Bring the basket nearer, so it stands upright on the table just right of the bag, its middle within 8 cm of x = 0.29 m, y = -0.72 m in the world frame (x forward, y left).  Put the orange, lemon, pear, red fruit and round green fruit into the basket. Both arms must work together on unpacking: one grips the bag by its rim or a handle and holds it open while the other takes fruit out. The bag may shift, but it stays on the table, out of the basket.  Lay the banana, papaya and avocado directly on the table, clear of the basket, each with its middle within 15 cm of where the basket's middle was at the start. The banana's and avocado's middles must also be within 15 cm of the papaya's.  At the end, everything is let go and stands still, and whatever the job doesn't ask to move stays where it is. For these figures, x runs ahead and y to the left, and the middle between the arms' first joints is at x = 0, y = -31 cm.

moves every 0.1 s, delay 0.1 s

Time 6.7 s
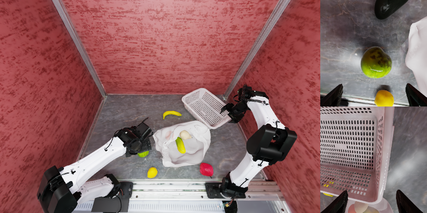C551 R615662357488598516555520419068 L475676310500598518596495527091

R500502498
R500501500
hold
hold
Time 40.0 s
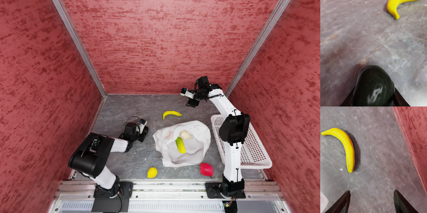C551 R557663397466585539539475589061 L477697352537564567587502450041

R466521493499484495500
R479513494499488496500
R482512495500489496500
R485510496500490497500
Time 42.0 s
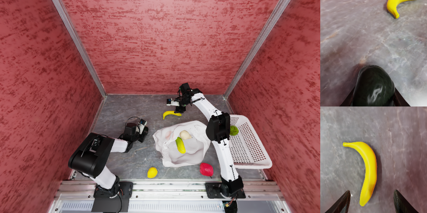C551 R534679392463589525505475597061 L477698352537564567587502450042

hold
hold
hold
hold
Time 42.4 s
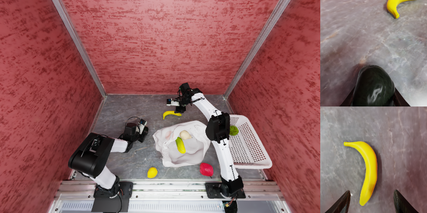C551 R534679392463590524503476597061 L477698352537564567587502450042

hold
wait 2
R496511503500501501500
R491523505500502500500
R491522504
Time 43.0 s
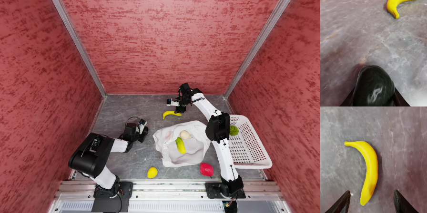C551 R534679392463590524503476597061 L477698352537564567587502450042

R489527504
R489526504
R491523505
R492521506501503500495
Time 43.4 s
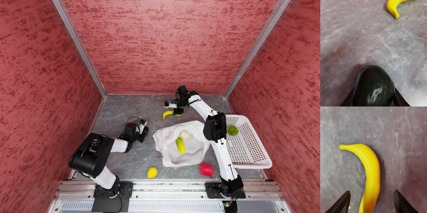C551 R530687393463590523503477597061 L477698352537564567587502450042

R494519505501503500495
R494516505501502500494
R495515504
R495514503
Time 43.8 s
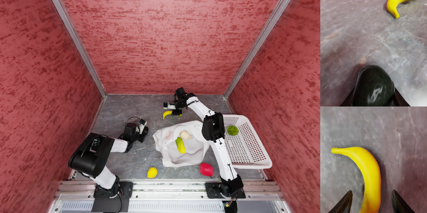C551 R528691394463590524503476597054 L477698352537564567587502450042

R496511504
R495509504501502500495
R495508505501502500495
R496505504501502500494
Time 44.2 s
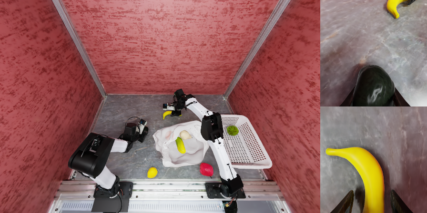C551 R528695394463590523503477597050 L477698352537564567587502450042

R496502504501502500494
R497499504501502500494
R498498504502502501494
R498499502501501500494
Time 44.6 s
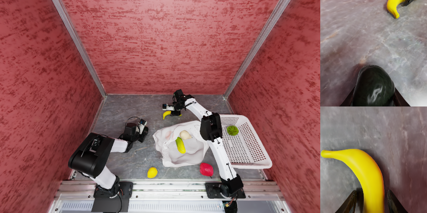C551 R527696395463590523504477597043 L477698352537564567587502450042

R499501501501501500494
R499500500500501500494
R499500500500501500494
R500500500500501500494
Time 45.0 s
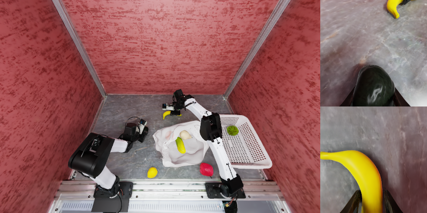C551 R527696395463590524505476597033 L477698352537564567587502450042

R500500500500500500494
R501500500500500500494
R501500499500500500494
R501499499500500500494
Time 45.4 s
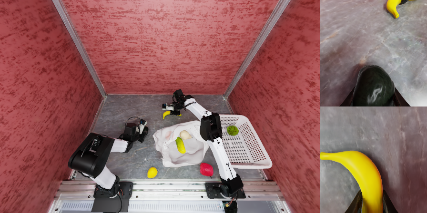C551 R526696396463590524505476597025 L477698352537564567587502450042

R501499499500500500494
R501497499500500500494
R501497499500500500494
R500497499500500500495
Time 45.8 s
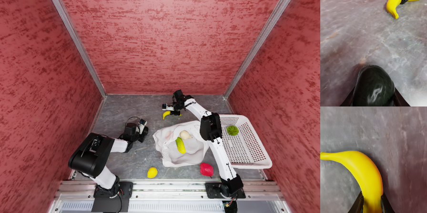C551 R526697396463590524505476597020 L477698352537564567587502450042

R501497499500500500495
R501497500500500500507
R500497500
R500497500
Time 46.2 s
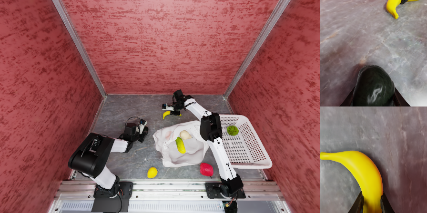C551 R526697396463590524505476597020 L477698352537564567587502450042

R500497500
R500497500
R500497500
R500497500
R500498500
R500497500
R500498500
R500498500
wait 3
R504487499
R508475497
R516464496 L500499501
R522457498 L500497501
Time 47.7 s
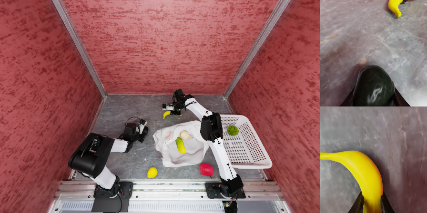C551 R527694394464590523505477597020 L477698352537564567587502451042

R529461501502506501500 L501483503
R536470504501514501500 L503469505
R542481506500520500500 L509459512
R544488511500524500500 L516457519
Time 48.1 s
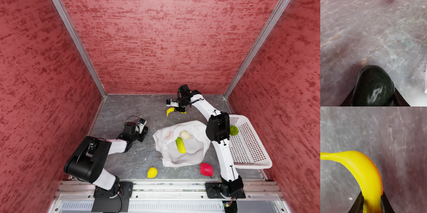C551 R535681392465590526511477597020 L477693352536564568587503451042

R546492516501525500500 L523470523498501500500
R548493519502526500500 L528484522496501501500
R549492520503527500500 L531494525496501501500
R549490520504527500500 L532503527495500501500
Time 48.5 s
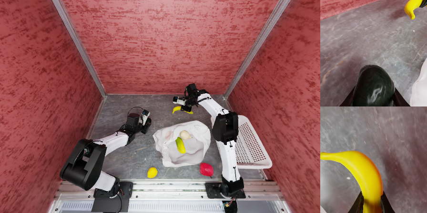C551 R548680393472591530530479593020 L483680359538561570586504450042

R548489519505527501500 L533505528496500501500
R548489520505527501500 L533502531
R549490520504527500500 L535499531
R550492520504527500500 L536499531
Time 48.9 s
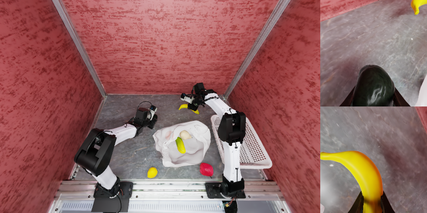C551 R564678396482591536555479580020 L496680369539563567585503448042

R550493519504527500500 L536501529499500500500
R551493519504527500500 L537503528
R551493519505527499500 L538505526
R551493519505527499500 L540505524499500500500
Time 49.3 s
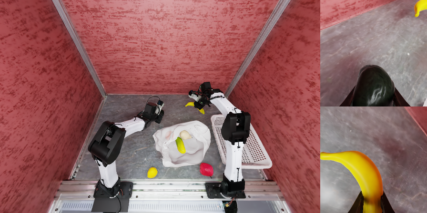C551 R579678399493592539574479564020 L508678378540562567585503447042

R551494520505527499500 L541506521499501500500
R551495521505527499500 L542508520499503500500
R552501520503527499500 L542509518499503500500
R553511517501527499500 L543510517499504499500
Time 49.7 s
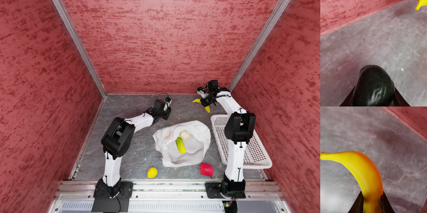C551 R594673402503590543587476542020 L521678384542562567583503445042

R553523515499528499500 L544512513499504500500
R553529512497528499500 L546513512499505500500
R546531512498526499500 L546513510499505500500
R540531511499523499500 L546514509499505500500
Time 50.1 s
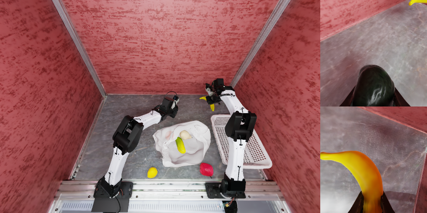C551 R608674406514590542595476519020 L535678389546560565580503440042

R532534509499516499500 L545515508499504500500
R528536510499510499500 L545516507499504500500
R524540512500506499500 L545520507499504500500
R522541514501504499500 L544523507498505501500
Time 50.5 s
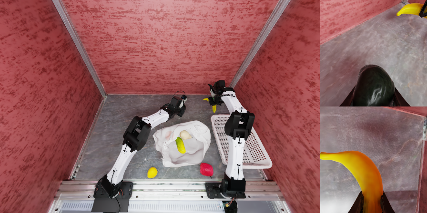C551 R616681406519591537597477506020 L550679392551558564577503436042

R519542515502503498500 L538528506498504501500
R516544513 L531532504497503502500
R512540510 L518530501497502502500
R511531509 L513531501497501502500
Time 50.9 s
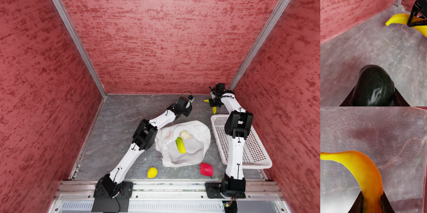C551 R619688408520591537597477504020 L562683394554557562574503433042

R510523508 L510529502
R510519507 L512526504
R510519506 L510522501
R510519505 L508523499
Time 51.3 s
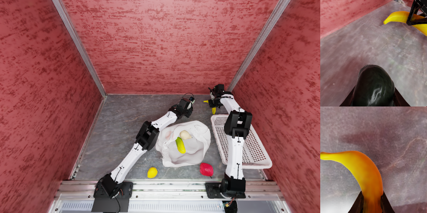C551 R619690409520590538597476504020 L565688395554558561574503433042

R510519505 L507522499
R509518503 L508520501
R506511502 L507521501
R503501503 L506523501
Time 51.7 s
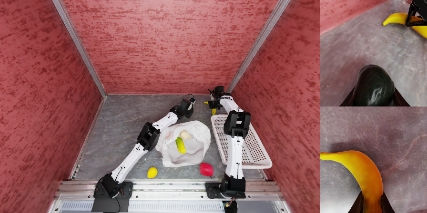C551 R621696409521591536597476503020 L567691395554558561574503433042

R500495503 L506523500
R500496502 L506521500
R499497501 L505518499
R499497501 L504515498
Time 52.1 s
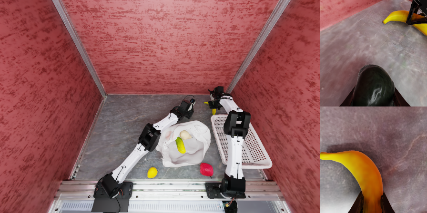C551 R622696410522590537597475502020 L568693396553559561574503433042

R499497501501499501528 L503513498499500501524
R499497501501499501528 L503512499499500501524
R499497501500499501516 L503512499499500500515
R499497500 L502512498
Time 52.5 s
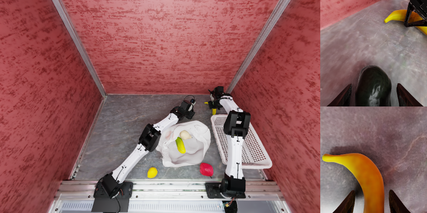C551 R622696410522590537597475503047 L568694396553559561574503433064

R499498500 L500512498
R499502498 L500510499
R499503497 L500508499
R499502498 L500506499
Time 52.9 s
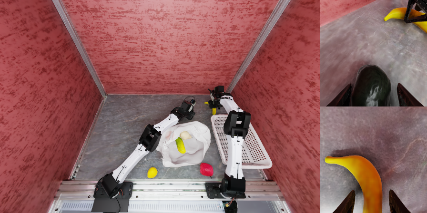C551 R622695411523590538597475503047 L568695396553559561574502433065

R499502498
R499502499 L501497501
R500502500 L502494501
R500502499 L502493501
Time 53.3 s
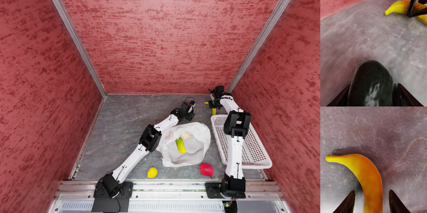C551 R622695410522590537597475503047 L568699395552561560574502433065

L501493501
R500502500 L501494501
R500502500 L501495501
R500502500 L500496500
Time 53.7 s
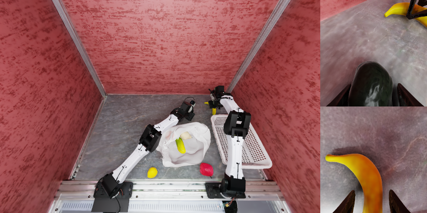C551 R622695410522590537597475503047 L568698396553560560574502433065

R500502500 L500496501
R500502500 L500496501
L500496500
L500496500
L500496500
L500496500
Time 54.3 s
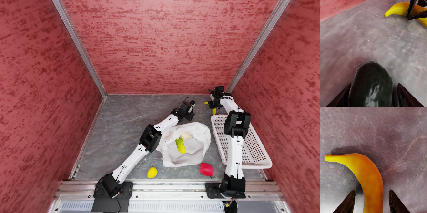C551 R622695410522590537597475503047 L568698395553560560574502433065

L500496500
L500497500
L500497500
L500497500
L500497500
L500497500
L500497500
L500496501
L500496501
L501496501
R499490498 L498485498
R499480496 L495474495
R498466491 L489462490
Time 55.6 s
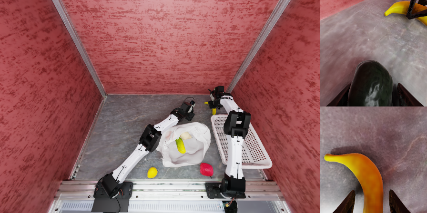C551 R622695410522591537597476503047 L568698395552561560574502433065

R498453487501499499500 L487450490
R500441482500497499500 L484449488501499498500
R501431479501495499500 L481453488500498498500
R503432474499493499500 L474466486496497499500
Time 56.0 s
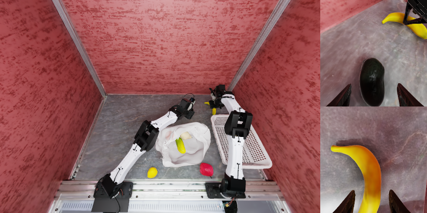C551 R622689407521592534597476505047 L563684390552561559574502433065

R504437470498492499500 L470476484494496499500
R503443465496490499500 L468481482492496500500
R501447462495489499500 L465482484492495500500
R500451458495488499500 L463481484491495500500
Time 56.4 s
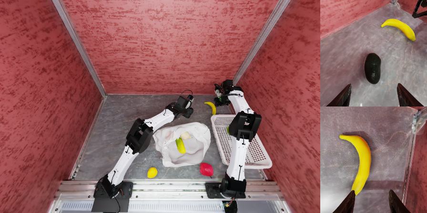C551 R624676401520592533596475511047 L557674384552562559575500434065

R499455456494488499500 L462481483491496500500
R497461452493488499500 L463483480490496501500
R496464451493488499500 L464485478489496501500
R494471447493488499500 L465487475488496502500
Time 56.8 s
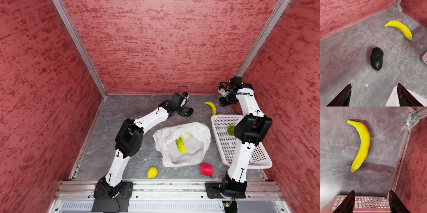C551 R625663389518594530594474524047 L546662378549565558579495438065

R494473446493488500500 L465489473488496502500
R493476446494488500530 L465491471488496502500
R492479447495488499530 L466493469487496502500
R490484446494488499530 L467493468487496502500
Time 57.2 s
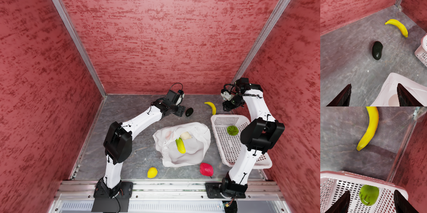C551 R625657375516595525590476535069 L537653370548568556581491442065

R489486447494488499515 L469493467487496502500
R488488448495488500508 L470495464487496503500
R488491446495489500500 L471496462486496503500
R486492446494489500500 L473498460486496503500
